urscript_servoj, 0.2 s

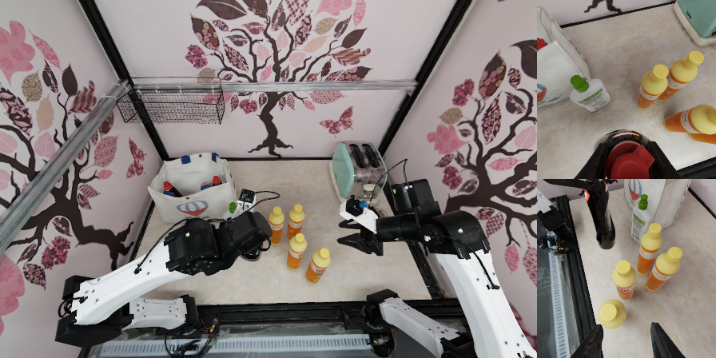R joints 14 57 82 -83 -39 -45, 149 -158 323, 25 72 -65, 94 -34 -1, 44. L joints -68 70 87 -76 -34 -42, 180 97 310, 68 -20 -70, -29 -96 -1, 33. Camera -107 49 856, 64 -2 -76, -3 -100 0
servoj([0.2374, 0.9862, 1.4237, -1.4462, -0.6861, -0.7786]) # right
rq_move(128) # right
servoj([-1.1817, 1.2207, 1.5203, -1.3178, -0.5943, -0.7345]) # left
rq_move(162) # left

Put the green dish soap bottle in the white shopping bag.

rq_move(127) # right
servoj([-0.9530, 1.2511, 1.7610, -1.3482, -0.5057, -0.4920]) # left
rq_move(255) # left
